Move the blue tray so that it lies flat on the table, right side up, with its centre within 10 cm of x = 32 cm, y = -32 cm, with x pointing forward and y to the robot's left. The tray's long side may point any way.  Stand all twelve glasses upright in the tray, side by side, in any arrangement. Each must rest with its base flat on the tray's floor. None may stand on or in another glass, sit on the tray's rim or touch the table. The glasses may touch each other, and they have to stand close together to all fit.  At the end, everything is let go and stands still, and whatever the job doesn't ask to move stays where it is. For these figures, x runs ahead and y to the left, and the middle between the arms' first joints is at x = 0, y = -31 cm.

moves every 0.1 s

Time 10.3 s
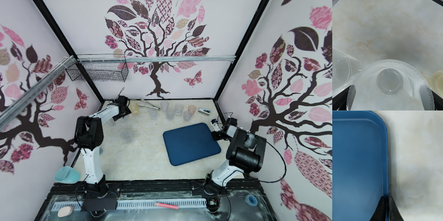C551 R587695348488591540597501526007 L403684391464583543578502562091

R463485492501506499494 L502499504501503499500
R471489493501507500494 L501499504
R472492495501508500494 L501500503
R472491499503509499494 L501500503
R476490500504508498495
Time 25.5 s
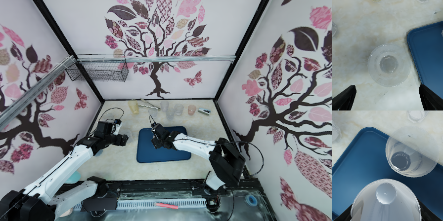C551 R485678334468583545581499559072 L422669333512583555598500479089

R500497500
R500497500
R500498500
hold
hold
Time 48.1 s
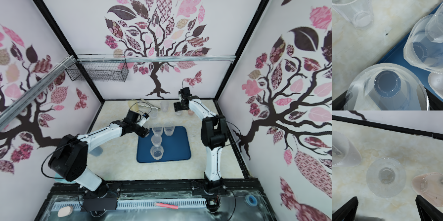C551 R528669399488583555597500522089 L458679355536583543577500436083

L502511504
L501510502
L500510500
L500510500
R499511507 L500511499
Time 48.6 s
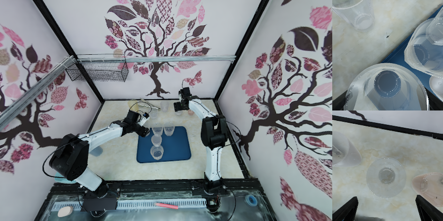C551 R528669399488583554597500522089 L458679356536582544577500437083

R498522514 L500511499
R496533522 L499509499498500501514
R494538527 L499505499499500500508
R495526522 L500502500500500500507
R496515518503499501500 L500501499
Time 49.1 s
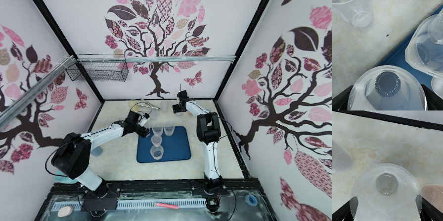C551 R526683405488585551597500522089 L458681356536582544577500437089

R496506516504499501500 L499501498
R496500514505499502500 L495494494
R497500510504499501500 L492486490
R499501505 L486474483
R499502503 L482462478
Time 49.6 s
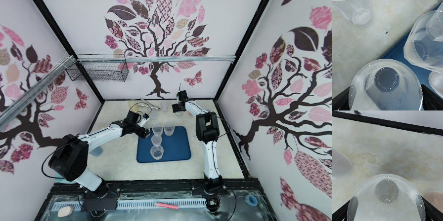C551 R526683408488583554597500522089 L457678353536583543577500437089

R499502503 L483463479
R499503502 L477472474499495500500
R499503502 L471484468497491501500
R500503501 L471492469496489501500
R500503499499500500469 L468490471497484501500
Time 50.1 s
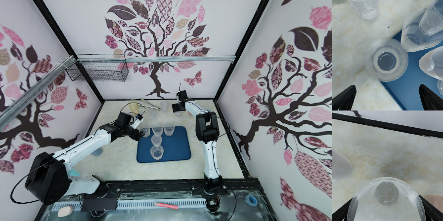C551 R525683409488582555597500523086 L450669344534582546581499442089

R501502499499500500469 L466489473498479501500
R501501499499500500478 L462488471499475501500
R501501499499500500478 L461487471499472501500
R501496499499500500478 L461487473499471501500
R501492499 L462489473498471501500
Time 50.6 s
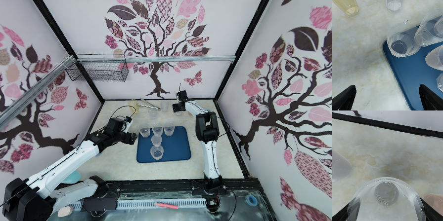C551 R525683409488583555597499523082 L438663334520581555595499468089

R501484495 L462491473497471502500
R501476493 L461491472497471502500
R501469487500498501490 L460492472497471502500
R502462480501496501490 L459491472497471502500
R503456474501494501490 L458491471497471502500
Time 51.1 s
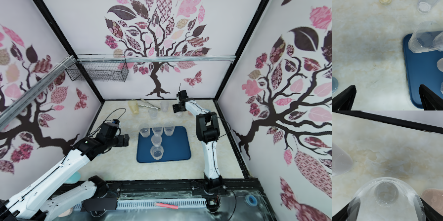C551 R526682405488585551597499525082 L426659325501582557600498501089

R503451472503493501490 L458490471498471503500
R503450473504492502490 L457488471499471503500
R503455471504491502490 L456486471499470502500
R503461469503490502490 L456485471500470502500
R502464467503489502490 L455485470500470502500
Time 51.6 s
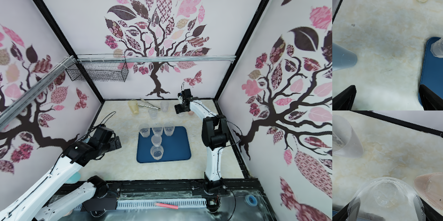C551 R528671395483584551594499533082 L414657316483583553594498533089

R501466466503488502490 L452487468500470503500
R500467466503488502490 L451488466500471503500
R499471475503490502490 L464489474500479503500
R499474475503490502490 L465491473499480503500
R499477473503490502490 L463492471499480503500
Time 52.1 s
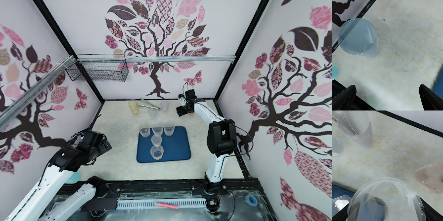C551 R529666386477584548590500544082 L400655307469583546580497559089

R499481474502491502490 L467493474499482503500
R498479473503491502490 L466495471499483503500
R497480473504490503490 L465498469498483503500
R497482474503491503490 L467500470498484503500
R497484473504490503490 L470505467496487503500
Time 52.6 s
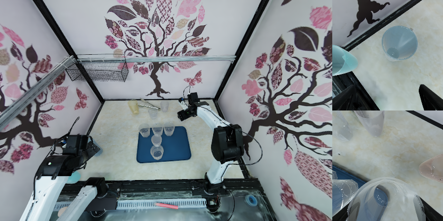C551 R530666376472585545585500553082 L387653298456581538560496580089

R496486471504489503490 L471508467495489502500
R496488475504491503490 L479507473495493501500
R495489476504491503490 L481506477497495500500
R494491476505490503490 L482506481498498500500
R494497472505489503490 L476508477498494500500
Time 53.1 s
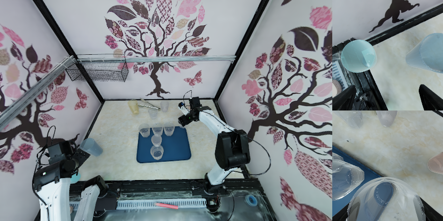C551 R530669366468586540579501561082 L375657286449582525541498591089

R494499473505490503490 L479508480499497501500
R493495482506492504490 L487505491499503501500
R492494489506494504490 L489503495500505502500
R492493493506495504490 L490502496501505502500
R492493493506495504490 L489503494501502502500
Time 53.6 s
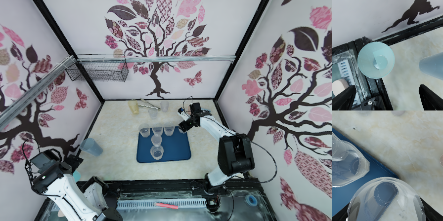C551 R529674360465586538575502566082 L369660280447583519533500594089

R492493493505495504490 L491502495
R492490494506496504490 L494500499501504502500
R492489496506497504490 L495500499501504502500
R492489497505497504490 L495501499500504501500
R492490498505498503490 L494502498500504501500
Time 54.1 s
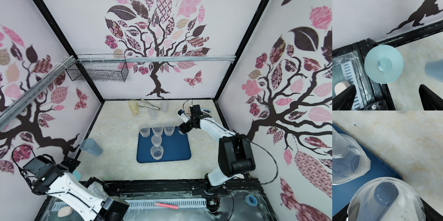C551 R529676358464585538574501567082 L366661277446582518532500595089

R492492498505498503490 L494503498500504501500
R493493497504498503490 L495503499500504501500
R492492497503498503490 L497501501500505501500
R492489498504498503490 L498499503500504501500
R492489497503498503490 L499498502501503501500
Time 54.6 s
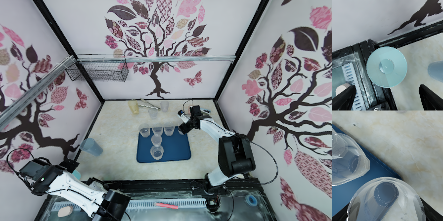C551 R529677358464585539574501567082 L364662276447583519533500594089

R492489497503498503490 L500498502
R493489496503498503490 L501498502
R493490497503498503490 L501498501
R496491498502499503490
R497495500
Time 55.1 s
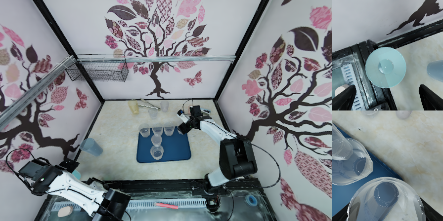C551 R527674358461583541573500569082 L364662277447582520535500594089

hold
hold
hold
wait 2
R498509502 L494511500
R495518505 L488523500
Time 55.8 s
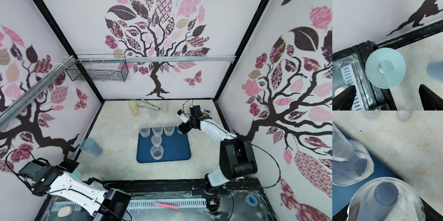C551 R527674358460582541573501569082 L364664277446582520535499594089

R494522506 L481534503
R494525506 L476536508
R497520505 L477522509
R499515505 L479513509501501504500
R499512505 L480507509501501506500
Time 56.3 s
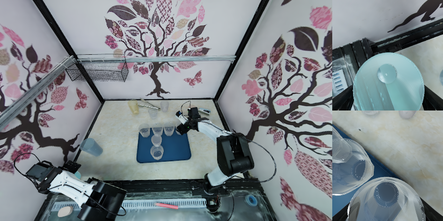C551 R524679359459582541572501569082 L358676278449584519534499594089

R500511503 L486505507501501504500
R501512501 L492504504
R502511500498501498490 L495500503
R502511500498501498490 L497500502
R502511500498501498490 L498501501
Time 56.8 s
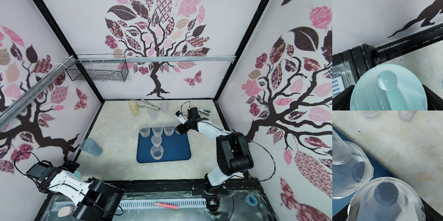C551 R524679360459581542572501569082 L355677279447582520535500594089

R502511500498501498490 L499501501
R503509500498501498514 L500502501500500500464
R503506500499501498509 L500502501500500500464
R502502500500501498508 L501501500500500500477
R502501500 L501501500500500499476
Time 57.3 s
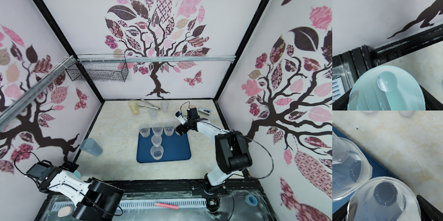C551 R524681360460582541573501569089 L355676279446582520535500594078

R503498497 L501491500500500499476
R504494496 L501481501
R507489493 L506468504500504499490
R509485491 L508454507500509501490
R509482491 L508455508501510502490
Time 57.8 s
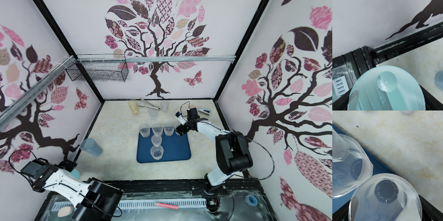C551 R525681359461583540573501569089 L356669280448583522538500592078

R509478491 L515457510500514501490
R511478491 L521460512500517499490
R511478490 L524458513500518499490
R507475494 L526457514500520500490
R503472497 L530459515500522500490
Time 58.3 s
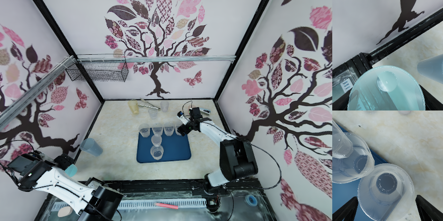C551 R527676356462583540573501568089 L362654284452582531555501583078

R501472500 L528467513500519499490
R495471508502500501500 L531469514500520499490
R489471513503501502500 L534470515500522498490
R490475513503501502500 L529474513501518499490
R486480515501502501500 L531475513501519499490
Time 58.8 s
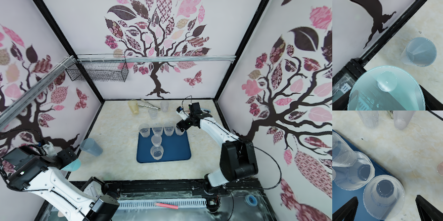C551 R525667360461581544574499568089 L371644290461582542574501567078

R485485516499503501500 L536477515501521499490
R488488513499503500500 L530480512501517499490
R487486515500504501500 L531481513501518500490
R487484517500505501500 L534484513501518499490
R489486515500504501500 L527486510501514500490
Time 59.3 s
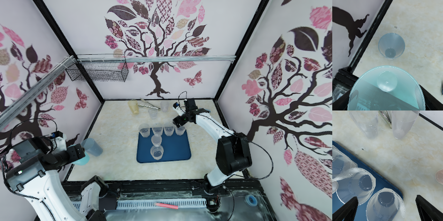C551 R518664366461581545576500565089 L385639297477583551591500541078

R488485517501505501500 L527487509501512500490
R487485517501505501500 L528489510501512500490
R489487515501505501500 L524489509501510501490
R488487517501505501500 L524490509502509501490
R488487519501506501500 L524492511502508501490
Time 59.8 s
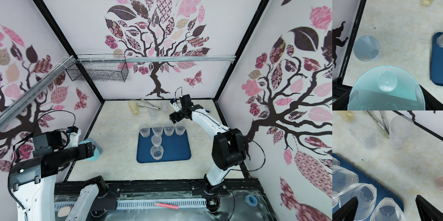C551 R513661372463579548579500561089 L397638302490583554598499519078

R489487519501505501500 L522493511502508501490
R489489519502506501500 L522495514503508500490
R489490519502507501500 L522498517503507501490
R490491519502506501500 L523499518504508501490
R490492522502506501500 L526503520503509500490
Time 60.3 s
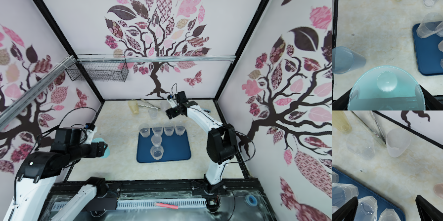C551 R508659380465578552582500557089 L411640306503584554600499496078

R491493524503507502500 L526505521503508500490
R492493524503507502500 L527505522504509500490
R492495524504507502500 L531507523504511500490
R492495525504507502500 L531507523505510500490
R492495527505506502500 L533508524505511500490
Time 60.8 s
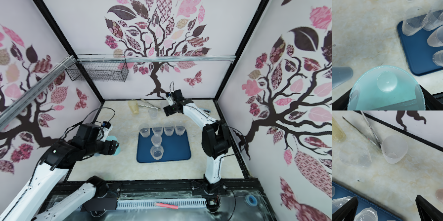C551 R505661387468577555586500550089 L424646312513585551597499477078

R494493522505505502500 L522503520506507499490
R495494521505504502500 L522503521506506499490
R494494522505504502500 L527505521506508498490
R492495527505505502500 L535508522505512498490
R494495522504504502500 L526505518505509498490
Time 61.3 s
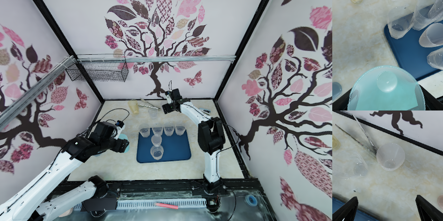C551 R503663394470576558589500546089 L434653319518585549594500465078

R494496521504504502500 L527505519505509498490
R495497521504504502500 L530506520506511498490
R493497526505504502500 L537511522505514498490
R494496521505503501500 L529508518504511498490
R495497520504503501500 L527506517504510497490
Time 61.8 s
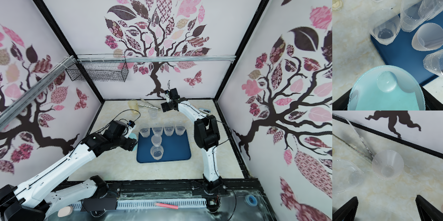C551 R501666400471575560590500543089 L444660324524586546588500453078

R495496518504502501500 L526504517505509497490
R495494520504502502500 L527507516504509497490
R496496517504502501500 L524508514504508498490
R497496515503502501500 L519503511504506497490
R497495513503502501500 L515500510504504497490
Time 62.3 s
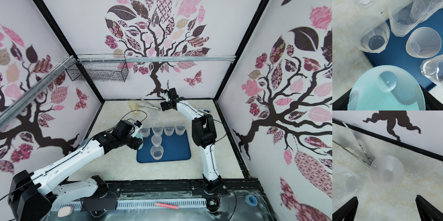C551 R499667404472574561591501541089 L452665328529585545584500446078

R497494512503501501500 L513500510504503497490
R498494511503501501500 L511501509503502498490
R498495510 L510502507502502498490
R498496510 L509502507
R498496510 L509502507
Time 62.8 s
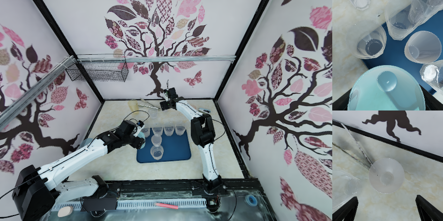C551 R499668406472573562591501541089 L454668330530584545583500445078

R498495510 L509502506
R499494509 L507499505
R499493508 L506497504
R499493507 L504495504
R499493507 L503496503
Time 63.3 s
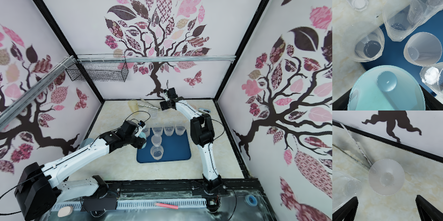C551 R498668407472573562591501541089 L456669331531584545583500444078

R499493507 L503496503
R500494506 L503496503
R501496504 L503496503
R501498502 L502497502
L502497502
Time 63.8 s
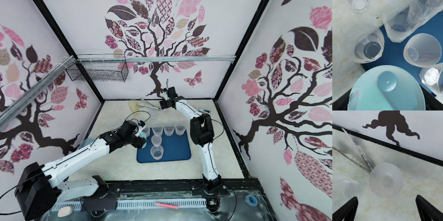C551 R498667408472572563591500540089 L456669331531583546583500444078

L502497501
L501497501
L501497501
L501497501
L501498501
L501498501
L501498501
L501498501
L501498501
L501498501
L500498501
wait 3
R496511507 L503508503
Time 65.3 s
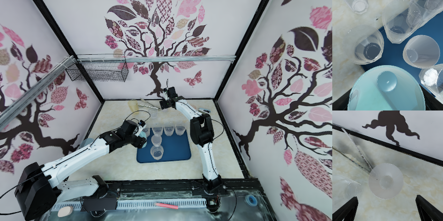C551 R498667408472572564591500540090 L457668332532583546583500444078

R492523513 L506515505
R490534519 L507519506
R490542521 L505521504
R492530515 L501517501
R494518512 L499516499
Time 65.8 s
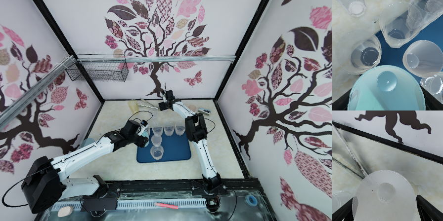C551 R495681415472573562592500540090 L459671334533582547582500443078

R495508509 L498515498
R495500508 L498514497
R497500504 L496514495498499502490
R499503500 L496513494498499502490
R499503499 L495513494498499502490
